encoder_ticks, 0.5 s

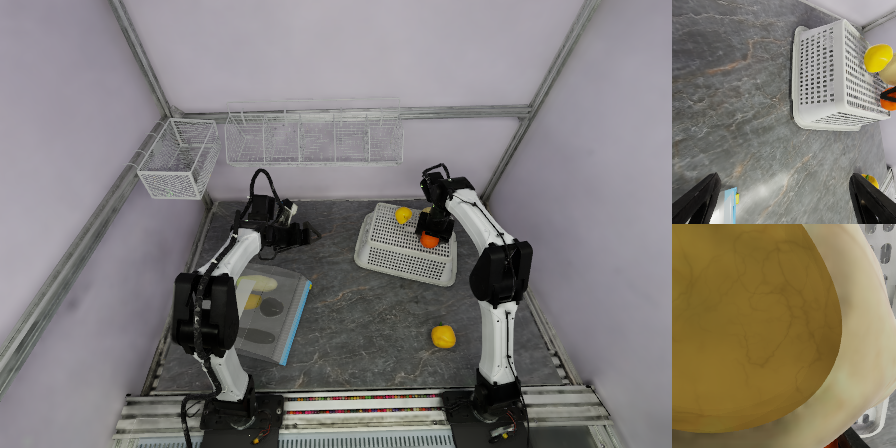R joints 9 128 124 -81 5 32, 448 -240 131, 10 -5 -99, -39 -92 1, 56. L joints -6 102 78 -31 35 -14, 429 156 163, 39 -63 -67, -21 -77 60, 95. Camera -116 78 886, 64 -2 -77, -2 -100 0
2155,3508,3459,1127,2100,2415,56,1974,3209,2937,1692,2452,1886,95

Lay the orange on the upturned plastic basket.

2155,3500,3463,1121,2100,2415,71,1974,3209,2937,1692,2452,1886,96
